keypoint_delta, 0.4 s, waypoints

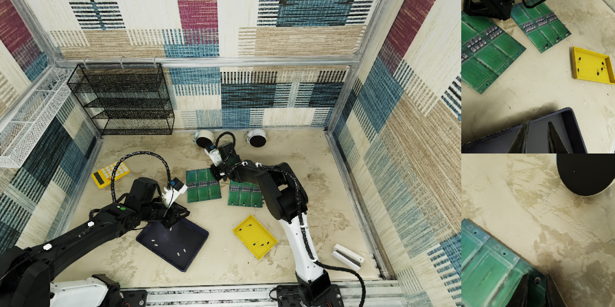R -78 866 628, -49 69 53, 74 1 67, 18. L -164 776 376, 67 68 32, 65 -31 -69, 19. Camera 884, 0 77 63, 100 1 0

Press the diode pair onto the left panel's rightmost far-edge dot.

R501473498491489506498489512 L498502493469529506467525491
